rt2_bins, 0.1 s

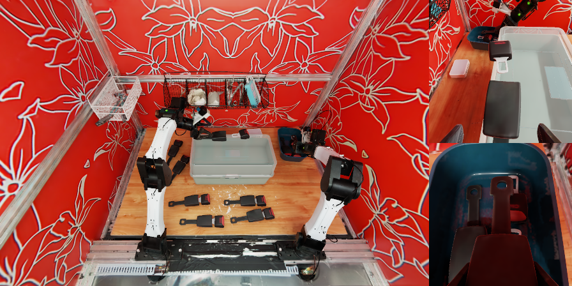R 514 -433 88, 68 -5 -73, -10 -99 -3, 50. L 469 90 283, 10 -90 -43, -100 -9 -3, 69. Camera -129 66 887, 65 0 -76, 0 -100 0

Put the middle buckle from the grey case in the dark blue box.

0 128 128 127 128 127 129 236 128 128 128 128 128 128 72
